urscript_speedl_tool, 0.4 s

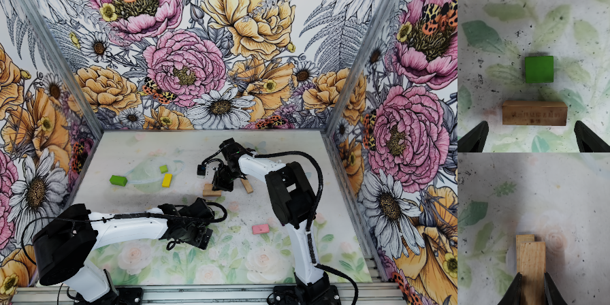R -52 833 529, -53 85 6, 3 -5 100, 24. L -118 845 335, 11 96 27, 94 -1 -35, 92. Camera 884, 0 76 65, 100 0 0

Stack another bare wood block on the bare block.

speedl(in_tool([-0.001, 0.000, -0.001, 0.01, 0.01, 0.00]), a=5) # right
rq_move(255) # right
speedl(in_tool([-0.001, 0.000, 0.001, -0.01, 0.00, -0.01]), a=5) # left
rq_move(1) # left
